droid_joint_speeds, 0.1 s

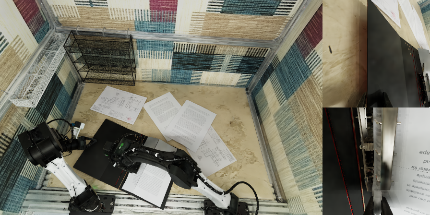R joints 72 143 126 -75 0 91, 159 146 30, -1 -2 -100, -35 -94 2, 8. L joints 41 118 58 -48 60 54, 298 374 24, 45 -75 -49, -26 -63 73, 18. Camera -110 11 967, 57 0 -82, 4 -100 3

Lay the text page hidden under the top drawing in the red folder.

[0.00, 0.00, 0.00, 0.00, 0.00, 0.00, 1.00, 0.00, 0.00, 0.00, 0.00, 0.00, 0.00, 0.85]
